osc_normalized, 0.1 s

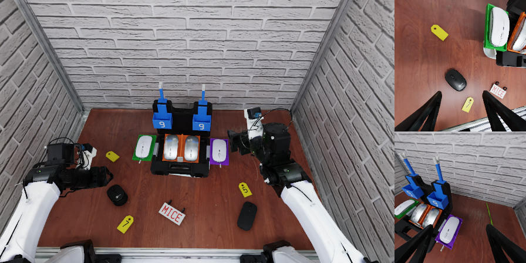R 362 -206 305, 89 29 -34, 32 -95 2, 92. L 254 294 152, 45 -25 -86, 1 -96 28, 75. Camera -119 -43 881, 63 -1 -77, 0 -100 2

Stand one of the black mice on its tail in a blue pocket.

[-0.033, -0.039, -0.005, 0.001, 0.002, 0.022, -1.00, 0.002, 0.004, -0.014, -0.004, 0.031, 0.025, -0.64]
